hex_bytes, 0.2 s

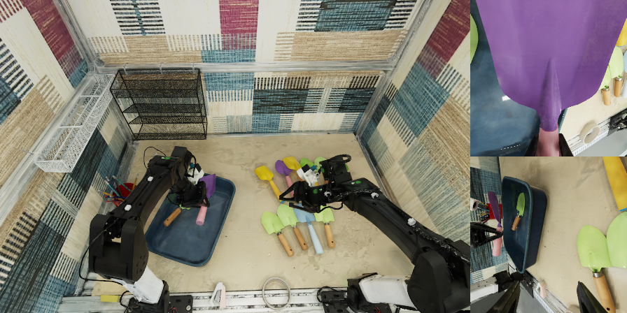R 169 710 398, -73 65 20, 66 75 -1, 59. L -115 737 400, 44 90 0, 90 -44 -4, 19. Camera 876, -1 77 64, 100 1 0

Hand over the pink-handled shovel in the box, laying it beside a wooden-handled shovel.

86B74588A98481282C5CF8E78F685A638837819FFF
